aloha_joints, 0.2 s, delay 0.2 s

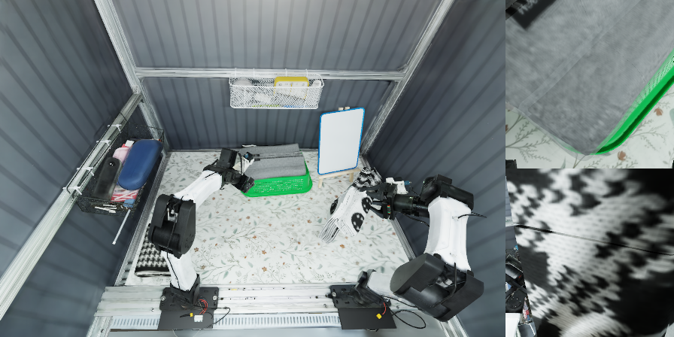R joints -36 72 72 -83 -59 9, 248 -304 271, 55 67 -50, -33 -37 -87, 50. L joints -19 103 78 -26 13 19, 437 116 134, 50 -41 -76, -66 -75 -3, 90. Camera -131 90 864, 65 -1 -76, -1 -100 1
[-0.333, 1.790, 1.354, -0.461, 0.223, 0.338, 1.00, -0.635, 1.261, 1.264, -1.455, -1.034, 0.150, 0.56]

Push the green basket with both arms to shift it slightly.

[-0.325, 1.830, 1.347, -0.449, 0.228, 0.320, 1.00, -0.635, 1.261, 1.264, -1.455, -1.034, 0.150, 0.43]
